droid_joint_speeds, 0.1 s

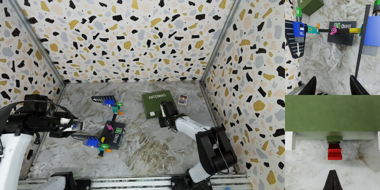R joints 18 90 47 -17 4 6, 346 -207 68, 50 8 -86, 18 -98 2, 0. L joints 3 62 78 -81 23 97, 209 249 288, 41 -39 -82, -88 7 -47, 53. Camera -119 -55 884, 64 -2 -77, -3 -100 0

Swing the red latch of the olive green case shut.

[0.01, 0.01, 0.00, 0.01, 0.03, 0.04, 1.00, 0.00, 0.00, 0.00, 0.00, 0.00, 0.00, 0.43]
